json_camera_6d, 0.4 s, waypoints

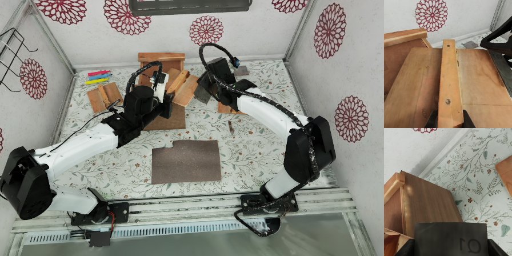R 66 -173 854, -19 -34 92, 73 58 37, 64. L -80 -117 795, 43 -53 73, 89 37 -26, 19. Camera 861, -2 -53 -85
{"right": {"position": [0.066, -0.173, 0.854], "rotation": [0.657, -0.741, -0.136, 0.728, 0.579, 0.366], "gripper": 0.064}, "left": {"position": [-0.080, -0.117, 0.795], "rotation": [0.129, -0.764, -0.633, 0.894, 0.366, -0.259], "gripper": 0.019}}

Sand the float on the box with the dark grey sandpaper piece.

{"right": {"position": [0.050, -0.169, 0.838], "rotation": [0.645, -0.756, -0.112, 0.719, 0.552, 0.421], "gripper": 0.057}, "left": {"position": [-0.068, -0.093, 0.807], "rotation": [0.195, -0.795, -0.574, 0.852, 0.427, -0.304], "gripper": 0.000}}
